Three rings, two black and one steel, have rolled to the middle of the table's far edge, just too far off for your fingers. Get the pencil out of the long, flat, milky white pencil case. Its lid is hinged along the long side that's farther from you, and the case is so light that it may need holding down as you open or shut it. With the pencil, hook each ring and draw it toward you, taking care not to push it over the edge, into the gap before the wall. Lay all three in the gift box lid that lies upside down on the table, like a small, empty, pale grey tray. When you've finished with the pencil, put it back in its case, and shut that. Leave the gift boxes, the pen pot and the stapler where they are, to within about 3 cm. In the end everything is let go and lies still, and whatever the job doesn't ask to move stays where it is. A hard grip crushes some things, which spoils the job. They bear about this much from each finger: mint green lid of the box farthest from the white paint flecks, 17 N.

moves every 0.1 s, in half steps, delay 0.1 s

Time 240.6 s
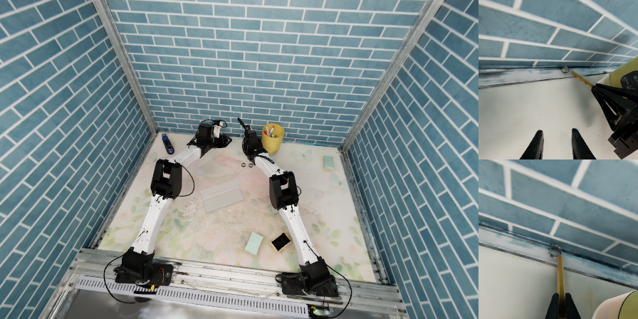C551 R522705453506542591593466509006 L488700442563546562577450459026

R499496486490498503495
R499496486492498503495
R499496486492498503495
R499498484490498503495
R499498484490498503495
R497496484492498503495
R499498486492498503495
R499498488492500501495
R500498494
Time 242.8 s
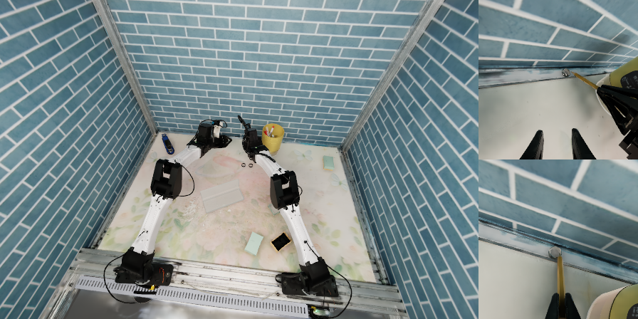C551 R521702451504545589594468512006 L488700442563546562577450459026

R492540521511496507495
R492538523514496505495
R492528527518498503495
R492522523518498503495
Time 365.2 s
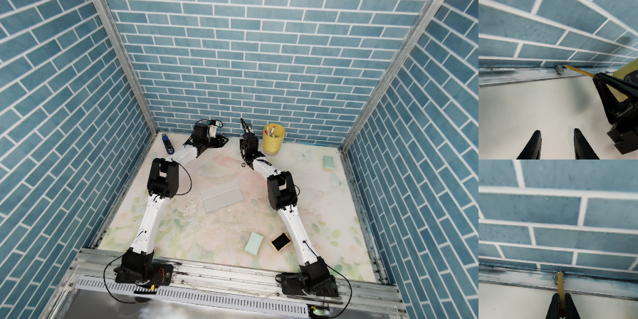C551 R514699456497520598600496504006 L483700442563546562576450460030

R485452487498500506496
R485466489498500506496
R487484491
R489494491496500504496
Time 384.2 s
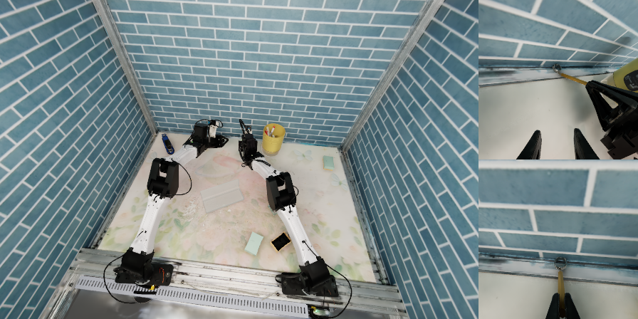C551 R513703455497527596600498504006 L483700442563546562576450459030

R510504503
R510504503
R510504503
R510504503
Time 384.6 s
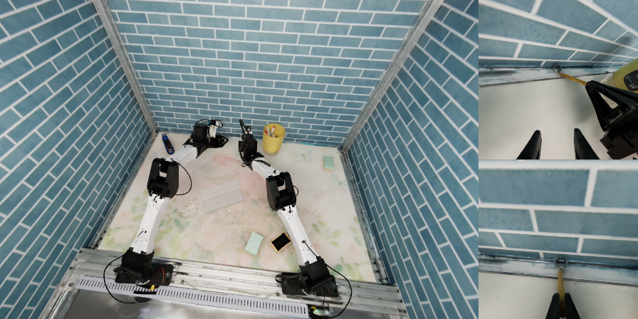C551 R513703455496526596600498504006 L483700442563546562576450459030

R510504503
R508504503
R508504503
R510504503
R508504503
R506504502
R502504502
hold
R502502502
R504502502
R504502502
R506504502
R506502502
R506502502
R506500502
R506498504
R504496504
R504494504
R504492504
R504490504502502500496
R504488506
R504486506
R504486506
R504486506
R504486506
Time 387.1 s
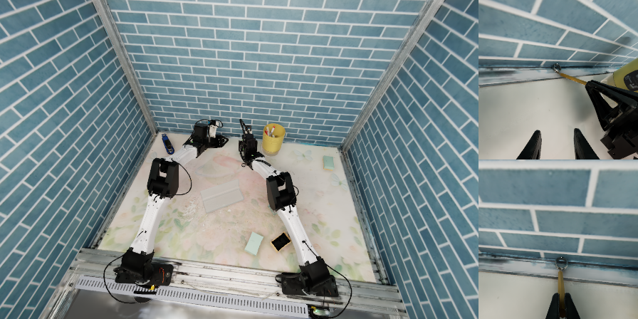C551 R513703455496527596600499505006 L483700442563546562576450459030

R504486506
R504486504
R504488504506502502496
R504488504506502502496
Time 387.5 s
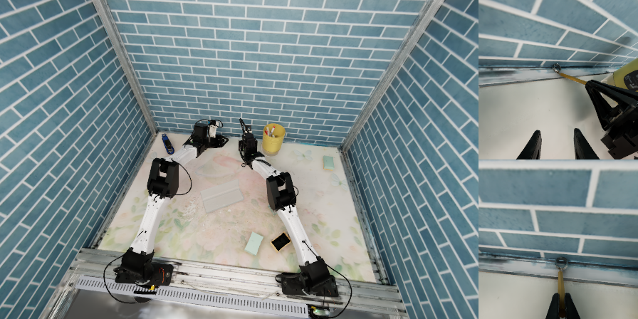C551 R513703455496527596600498505006 L483700442563546562576450459030

R504488504506502502496
R504488504506502502496
R504488504
R504488504
R504488504
R504488504
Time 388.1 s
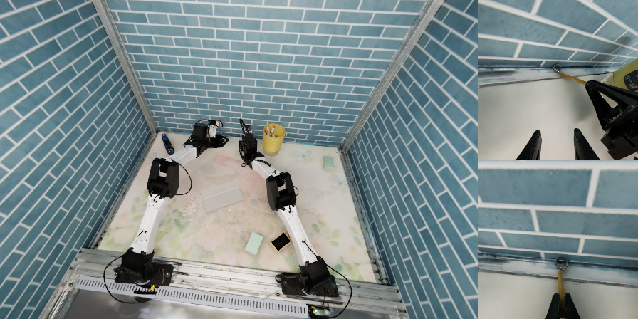C551 R513703455496527596600499505006 L483700442563546562576450459030

R504488504
R506488504
R508488505
R508488505504504500496
R510488505
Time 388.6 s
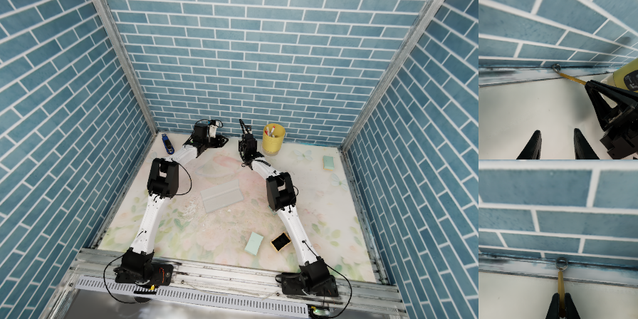C551 R513703455496526596600499505006 L483700442563546562576450459030

R510486505
R508484505
R508482505
R508482505504502502496
R508480505
R508482505
R508482505
R508482505
R508480505
R508482505
R508482505
R508482505
R506482505
R506484505
R506484505
R506484505
R506484505
R506484505
R506484504
R506484504
R504486504
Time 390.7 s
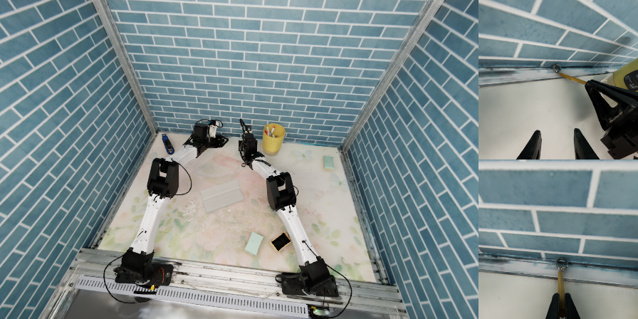C551 R513703455495527596600499505006 L483700442563546562576450459030

R504486504
R504486504
R504486504
R504486504
R504486504
R504486504
R504488504
R504488504
R502488504
R502488504
R502490502
R504492502
R502492502
R502492502
R502492502
R502492502
R502492502
R502492502
R502494502
R502494502
R502494502
R502494502
R502494502
R502494502
R504492502504504500496
R504490502
R504488504504504500496
R504488504506504500496
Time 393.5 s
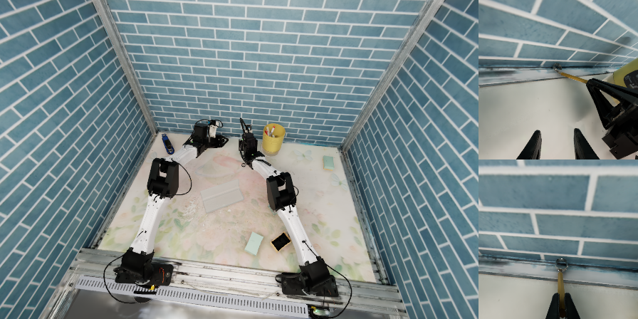C551 R513702456496527596600499505006 L483700442563546562576450459030

R504486504506504500496
R504486504506504500496
R504486504506504500496
R504486504
R504486504
R502486504
R502486504
R502486504
R502486504
R502486504
R502486504
R502486504
R500486504
R500486504
R500488502
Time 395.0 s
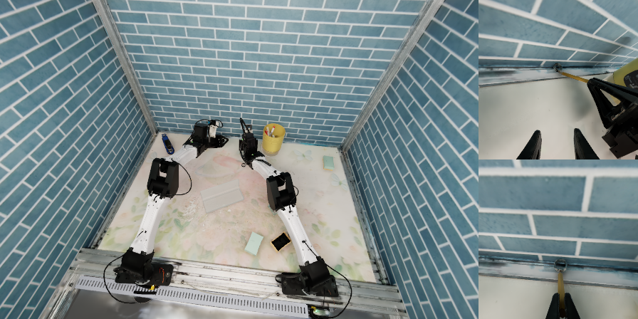C551 R514702456497526596600499503006 L483700442563546562576450459030

R498488502
R498488502
R498488502
R496488502
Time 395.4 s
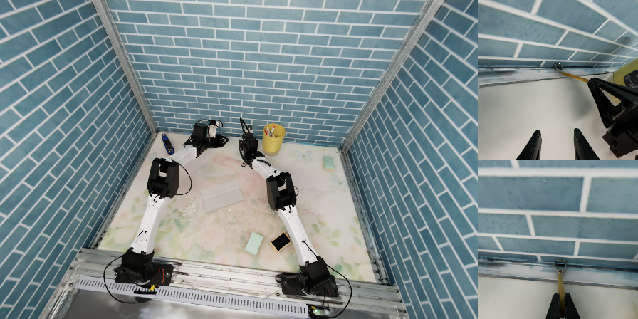C551 R514702456498526597600498503006 L483700442563546562576450459030

R496488502
R494488502
R492488503504496502496
R488494501502494502496
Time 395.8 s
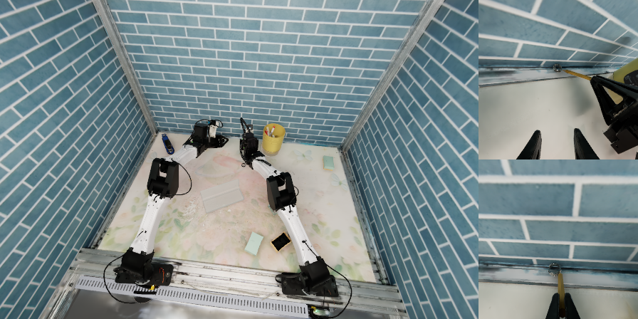C551 R517699457501521598600499499006 L483700442563546562576450459030

R469530486486488497496
R458546479482488495496
R464544481482488495496
R471526484484490495496
R473506484488490497496
